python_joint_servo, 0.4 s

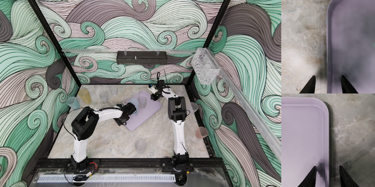R joints 7 140 110 -35 -18 -31, 559 -188 21, 39 35 -85, 66 -75 0, 41. L joints -42 117 78 -49 -21 -85, 313 92 20, 27 25 -93, 67 -75 0, 40. Camera -130 -64 879, 65 0 -76, 0 -100 0
right.servo_j([0.124, 2.439, 1.929, -0.604, -0.306, -0.535])
right.gripper.move(0.041)
left.servo_j([-0.739, 2.044, 1.353, -0.857, -0.374, -1.484])
left.gripper.move(0.040)

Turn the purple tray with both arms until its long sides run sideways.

right.servo_j([0.124, 2.439, 1.926, -0.602, -0.301, -0.535])
right.gripper.move(0.000)
left.servo_j([-0.738, 2.044, 1.352, -0.857, -0.374, -1.482])
left.gripper.move(0.000)
